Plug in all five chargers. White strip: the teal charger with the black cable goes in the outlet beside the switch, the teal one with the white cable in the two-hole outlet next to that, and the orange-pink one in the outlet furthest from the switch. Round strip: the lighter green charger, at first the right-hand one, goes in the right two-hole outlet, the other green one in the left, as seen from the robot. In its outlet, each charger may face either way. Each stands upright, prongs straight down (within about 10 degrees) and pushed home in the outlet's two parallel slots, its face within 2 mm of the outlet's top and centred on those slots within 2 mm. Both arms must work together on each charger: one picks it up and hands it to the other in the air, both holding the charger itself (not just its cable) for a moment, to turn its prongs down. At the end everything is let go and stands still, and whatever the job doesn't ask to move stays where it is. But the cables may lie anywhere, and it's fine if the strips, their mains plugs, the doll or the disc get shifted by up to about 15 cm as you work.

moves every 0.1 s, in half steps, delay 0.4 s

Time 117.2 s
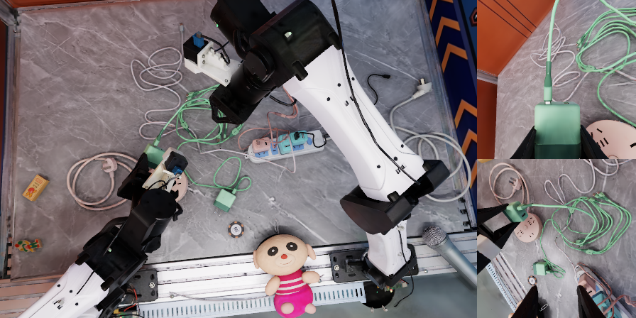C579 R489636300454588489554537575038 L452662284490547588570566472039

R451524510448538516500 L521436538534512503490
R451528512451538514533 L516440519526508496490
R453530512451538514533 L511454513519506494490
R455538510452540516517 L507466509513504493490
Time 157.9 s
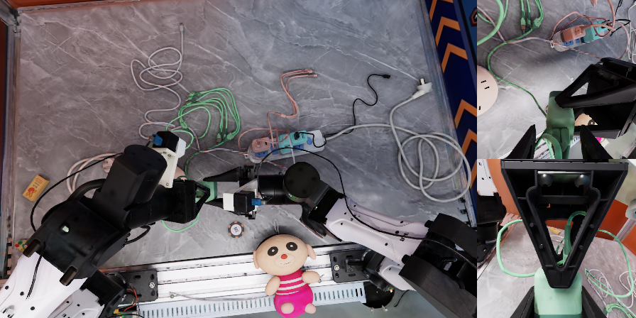C579 R481651264401510501498472596039 L479647262552583522586450487045

hold
L500500502504498502460
L500502502502498502460
L498502502502498502474
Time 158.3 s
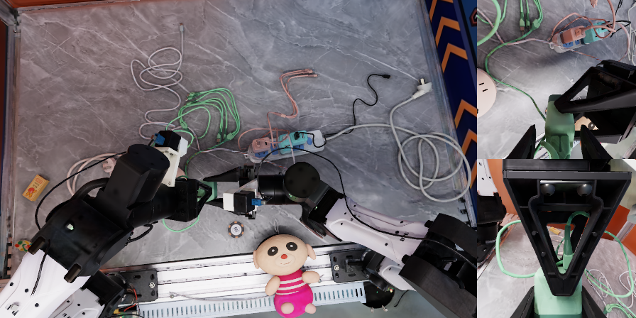C579 R481651264401510501498472596039 L479648263552582523585450487045

L498500502502498500474
L498500502502498500474
hold
hold
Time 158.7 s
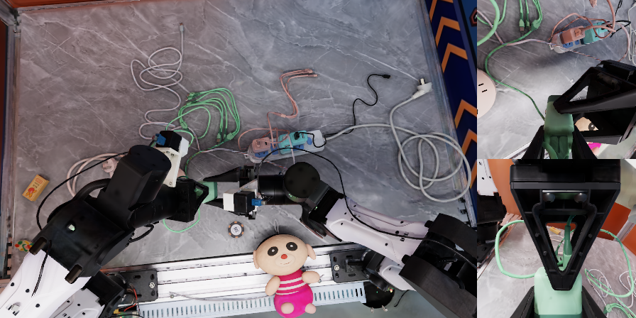C579 R481651264401510501498472596039 L480648263552582523586450487026

hold
hold
hold
hold
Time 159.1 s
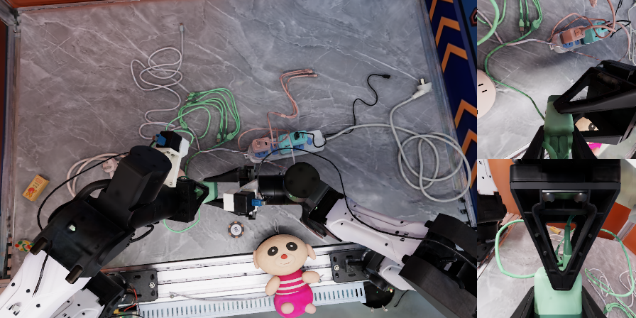C579 R481651264401511501498472596039 L480648263552582524586450486026

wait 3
R498498502500500502521
R498498502500500502521
R498498502500500502520
L504496496
R500506500 L506496495498506498490
R500508500 L506496495498506498490
R500508500 L506496497498506498490
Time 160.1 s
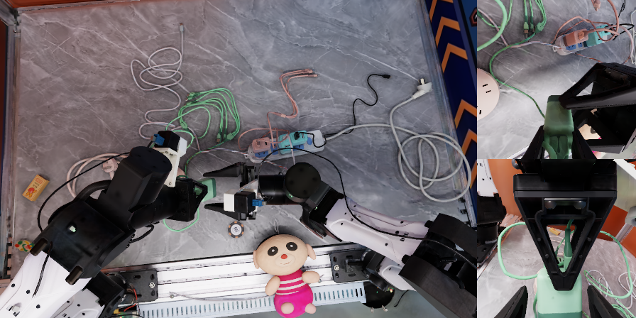C579 R481651264400509501498472596059 L479649263550583526587452488026

R530506499 L506496497
R558502499 L504496496
R566500498 L504498498
R573492490 L498510504495498510490
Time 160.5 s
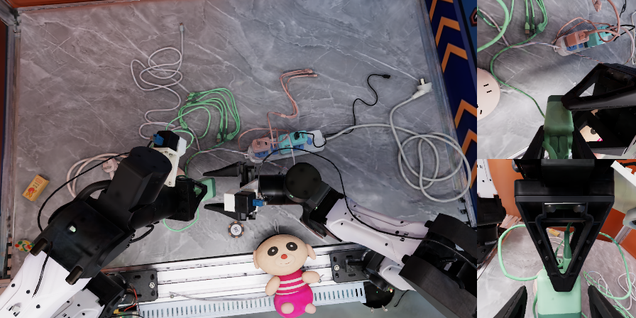C579 R481650264400509501498471596060 L479649263550583526587451489026

R576496484500494498500 L493522509488492519490
R570506484498492496500 L491524511488490521490
R572506480498492496500 L483530511486486525490
R576508478497490494500 L479532508483484529490
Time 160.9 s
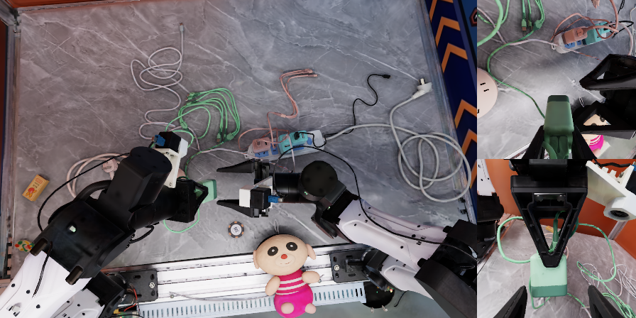C579 R489649266400508504502472596060 L479649263551583524586451488026

R568512478497492494500 L479528508486484525490
R540514477497490494500 L475532510483482529490
R514524475493488493500 L469536507481480535490
R506526478493490493500 L465538511479476538490
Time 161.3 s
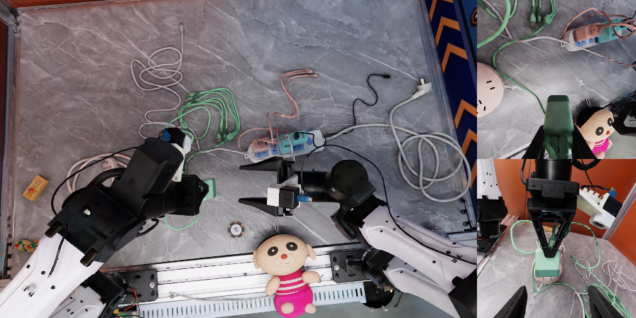C579 R502647267400507506503471596060 L479653264541589518591459494026

R504522482494494496500 L459542511476476542490
R503520486494496496500 L451540508476476544490
R503520488494496496500 L447538510476476544490
R503514492 L445530507481480536490
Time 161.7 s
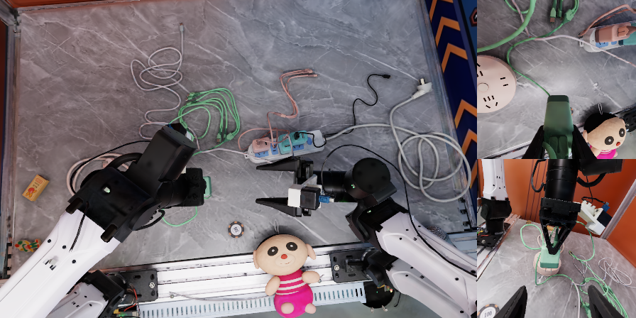C579 R507646266400507504502470595060 L477657266530594513595470501026

R503510494 L443524505488484527490
R502506496 L446516503490486521490
L452514502492490517490
L460516501493494515490
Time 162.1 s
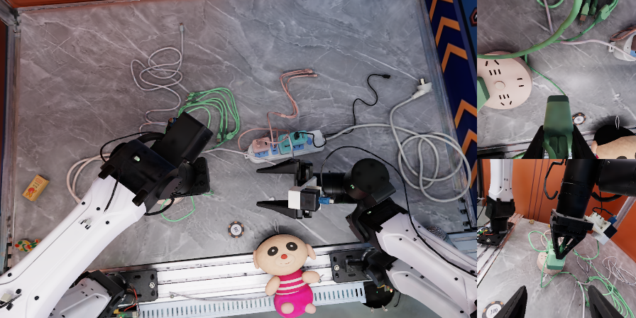C579 R507648264400509502500472596060 L474663270512599504599488512026

L462516501495496516490
L462516501495496516490
L462518501493496515490
L466518499493496513490
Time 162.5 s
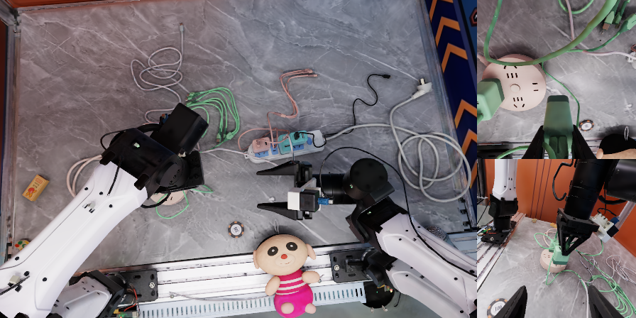C579 R507649264400509501499473596060 L470664271507600502598492516026

L470516495493498513490
L475512492495498512490
L477510492495498512490
L477512492495498512490
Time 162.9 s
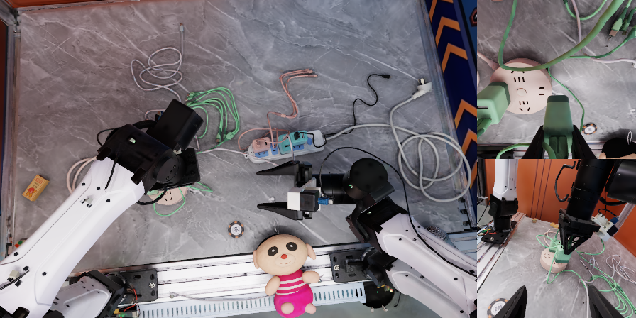C579 R507649264400510501499473596060 L467665273506600502598494518026

L477510492495498512490
L479510490495498512490
L485510491495498510490
L491508491496498506490
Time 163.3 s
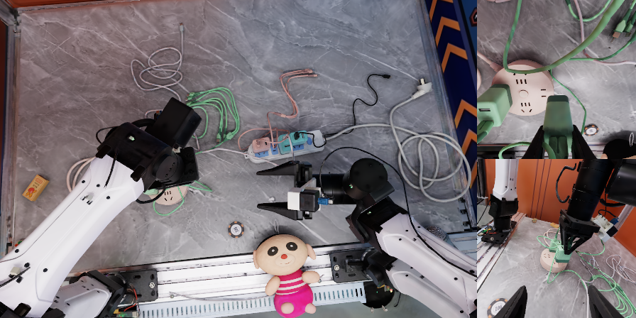C579 R507649264400510501499473596060 L466665273505600501598495518026

L495506494
L498504496
hold
hold
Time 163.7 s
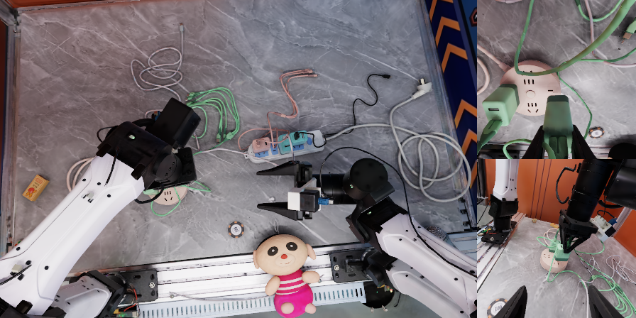C579 R507648264400509501499473596060 L464666273501600500598499518026

hold
hold
hold
L496504500502500498490
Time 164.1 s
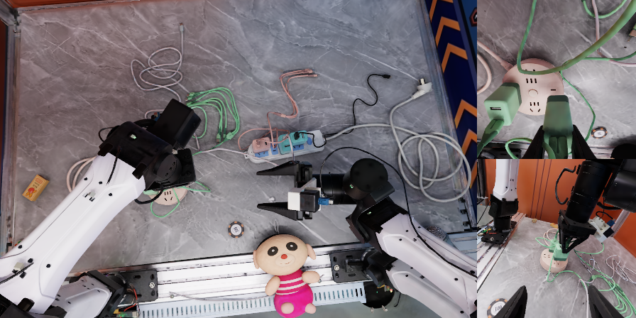C579 R507648264400509501499473596060 L464667272500600499598500518026

L492508499506502497490
L492506501506502495490
L497496508511504493490
L503484516515506491490
L507482515515506491490
L507482515513506493490
L507484513511504493490
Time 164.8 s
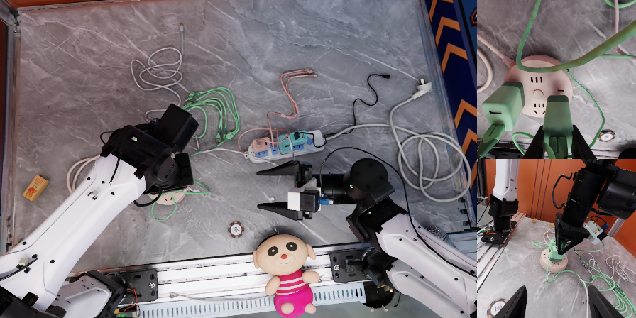C579 R507648264400509501499473596060 L461670270498600496598502519026

L505484512510504495490
L505484510510504495490
L505486508508504495490
L503490506506502497490
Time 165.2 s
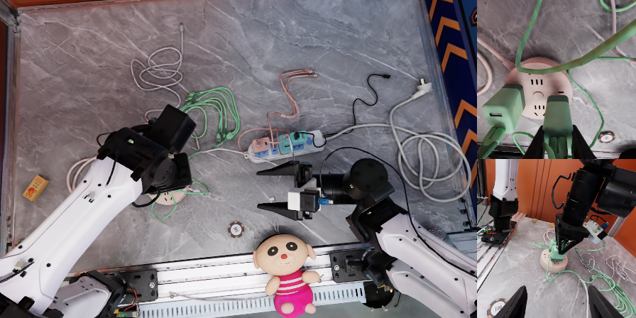C579 R507648264400509501499473596060 L461670271500600498598501519026

L502496504
hold
hold
hold
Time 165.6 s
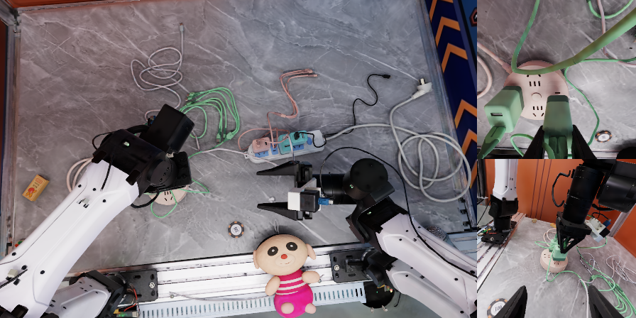C579 R507648264400509501499473596060 L462668272502600502598498517026

L498510498496500502490
L498518498492500503490
L498524496492500505490
L498524496490500505490
L498526496490500505490
L499528494489500507490
L499528494487500507490
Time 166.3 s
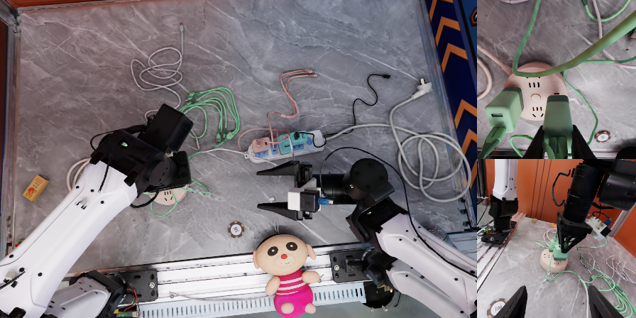C579 R507648264400509501499473596060 L462668272502600503599498517026

L499530494487500507490
L499524494490500505490
L498518496492500503490
L498512496494500503490
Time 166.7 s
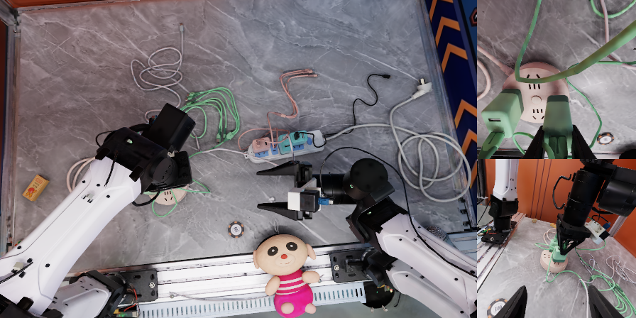C579 R507648264400509501499473596060 L462670272501600500599499517026

L498512496494500503490
L499512494494500503490
L499512494494500503490
L498510496494500503490
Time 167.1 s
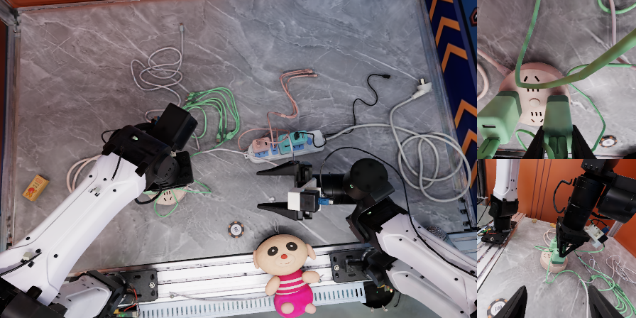C579 R507648264400509501499473596060 L462672272499600498599501517026

L499508494
L498508496
L499508494
L499508494
L499508494
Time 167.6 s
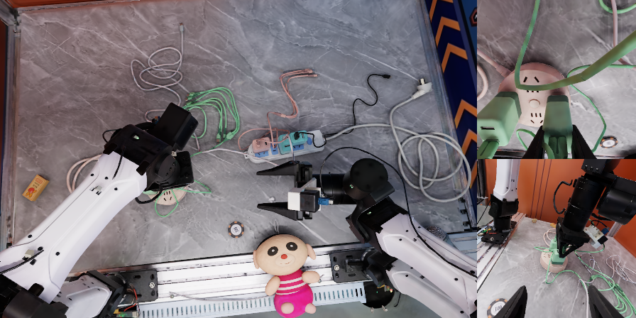C579 R507648264400509501499473596060 L462673272499600497599501517026

L495514490
L493520485494500503490
L491526483494500503490
L490530481492500503490
L488534479492500505490
L488530477492500505490
L486532475490500505490
L486532477490500505490
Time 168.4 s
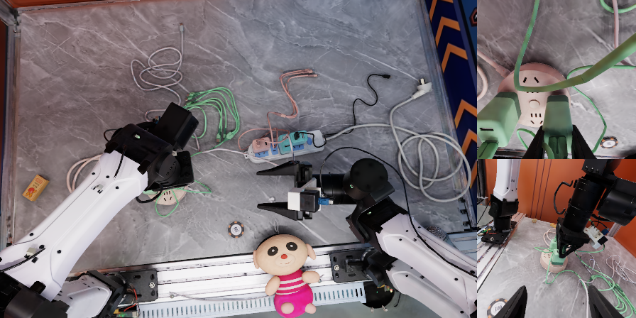C579 R507648264400509501499473596060 L462674272499600497599502517026

L486532477490500505490
L486532477489500507490
L486532477489500507490
L486532477489500507490
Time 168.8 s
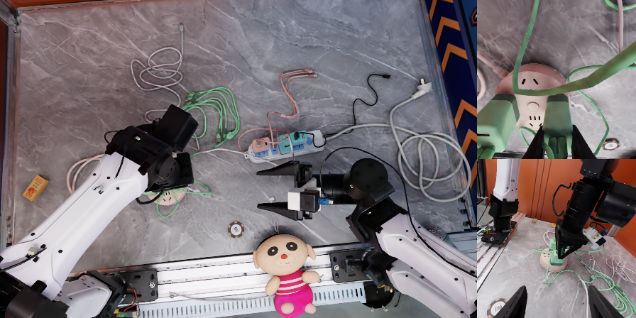C579 R507648264400509501499473596060 L461674271499600497599501517026

L486532477489500507490
L486532477489500507490
L486532477489500507490
L493514487496500504490
L500496500500500498490
L500496500500500500514
L500498500500500500513
L500498500500500500512
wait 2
L500496500
L500474500
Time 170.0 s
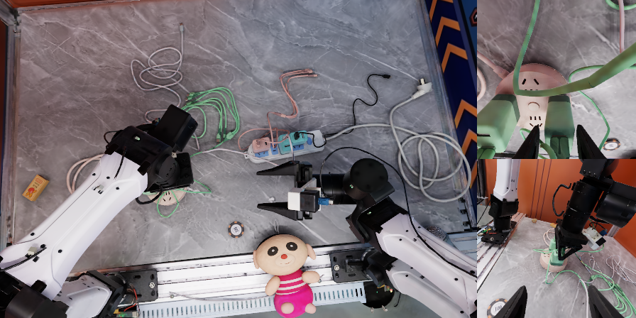C579 R507648264400509501499473596060 L461675271499600497599502517037

L500452500
L506430503
L510416505
L524422498
L537432491
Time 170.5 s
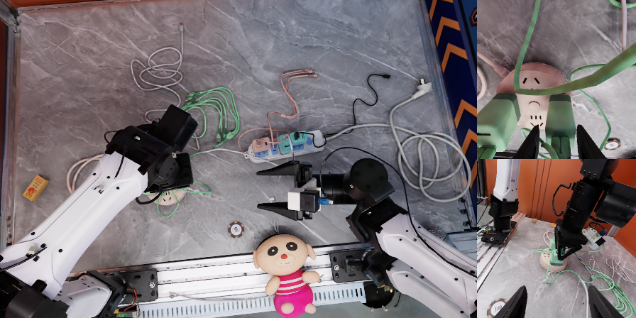C579 R507648264400509501499473596060 L461673271498600495599502517038

L559450485
L576464484
L557482487496496502500
L553478490498492500500
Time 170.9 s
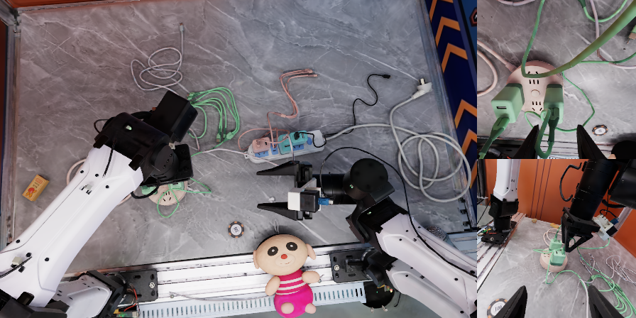C579 R507648264400509501499473596060 L464662274500600498599500516038

L547472492498492500500
L551466496500492498500
L551448492
L541430489498494500500
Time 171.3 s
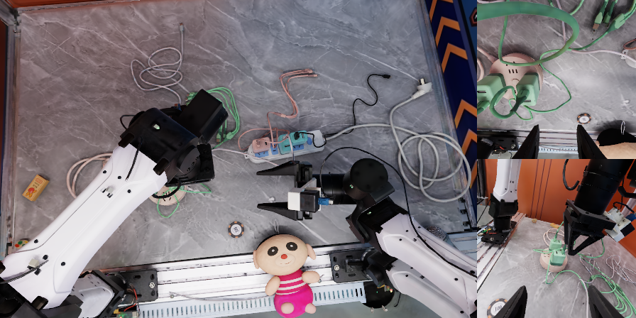C579 R507648264400509501499473596060 L474658272499600498599501513038

L527440490496494500500
L509466485496496502500
L496494478492496505500
L498502482494496503500
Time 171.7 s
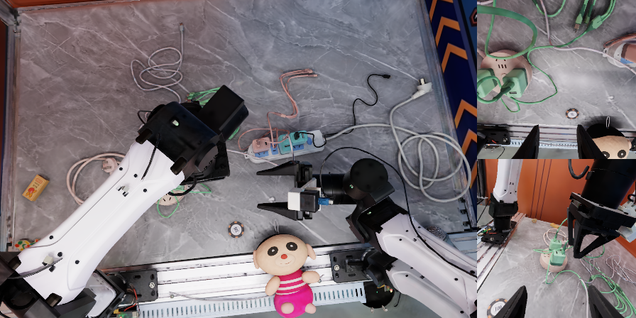C579 R507648264400509501499473596060 L483651274500600499599500515038

L503502488
L507500491
L507500493
L504500494
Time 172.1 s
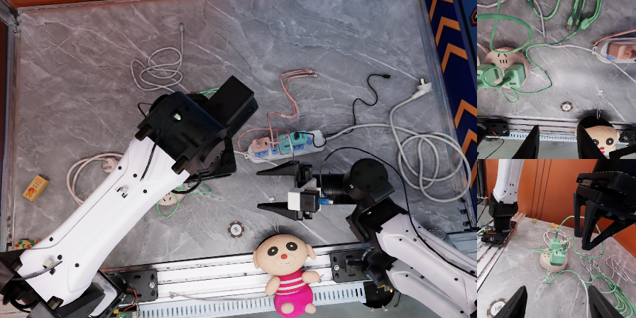C579 R507648264400509501499473596060 L483646273500600499599500516038

hold
hold
hold
hold
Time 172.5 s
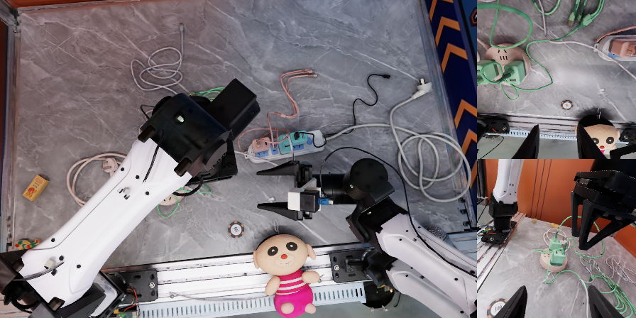C579 R507648264400509501499473596060 L484646272499600497599501517038

hold
hold
hold
hold
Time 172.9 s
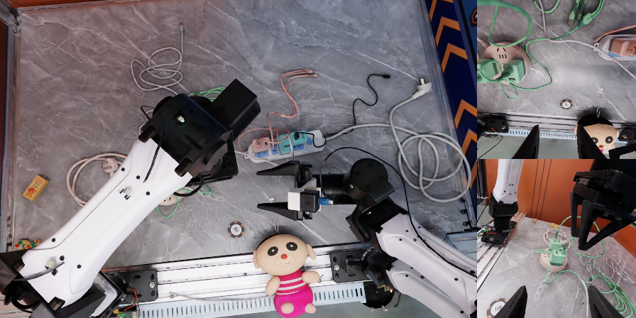C579 R507648264400509501499473596060 L484646272499600497598501517038

hold
hold
hold
hold
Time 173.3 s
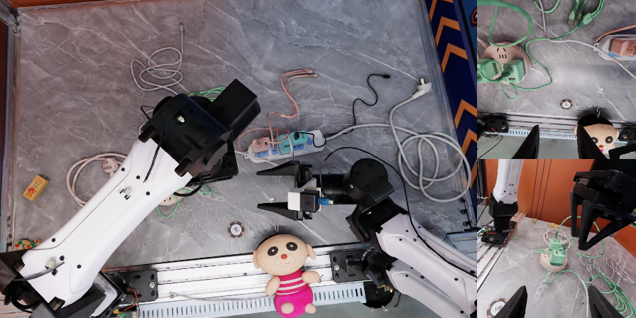C579 R507648264400509501499473596060 L484646272499600497598501517038

hold
hold
hold
hold
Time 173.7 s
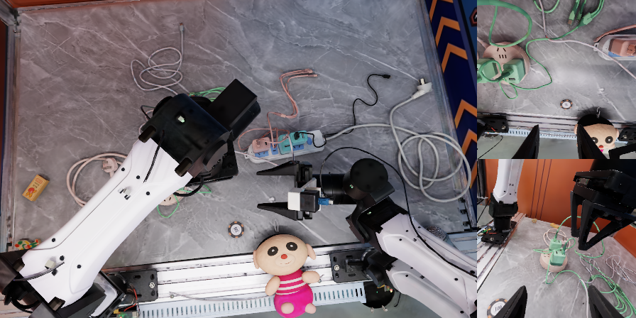C579 R507648264400509501499473596060 L484646272499600497598501517038

done
